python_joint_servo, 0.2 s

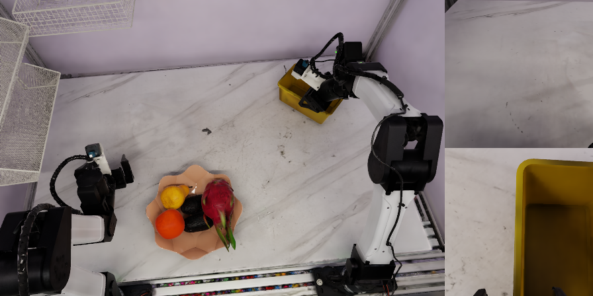R joints -5 123 101 -43 -24 -49, 510 -272 99, 40 37 -84, 75 -66 7, 45. L joints 1 93 15 54 -7 1, 364 331 65, 90 14 -42, 13 -99 -6, 93. Camera -40 24 869, 46 -3 -89, -8 -100 -1
right.servo_j([-0.093, 2.153, 1.757, -0.758, -0.417, -0.856])
right.gripper.move(0.045)
left.servo_j([0.015, 1.619, 0.265, 0.935, -0.124, 0.019])
left.gripper.move(0.093)

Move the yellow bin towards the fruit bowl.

right.servo_j([-0.080, 2.129, 1.673, -0.628, -0.394, -0.810])
right.gripper.move(0.044)
